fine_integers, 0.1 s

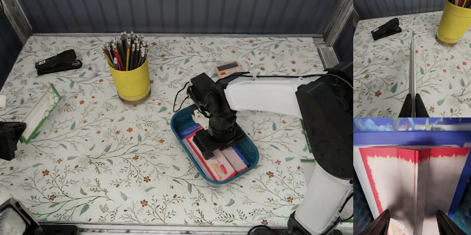R 236 -130 32, 0 -1 -100, 52 -85 1, 63. L 234 359 143, 83 -23 -50, -26 -97 1, 4. Camera -129 -41 704, 57 3 -82, 2 -100 -2
23582,-13001,3176,30167,8518,-73,6291,23419,35880,14283,25916,-3352,14851,368

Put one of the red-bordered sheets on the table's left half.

22106,-13940,2314,29988,8330,-953,4546,23397,35864,14265,25916,-3338,14827,0
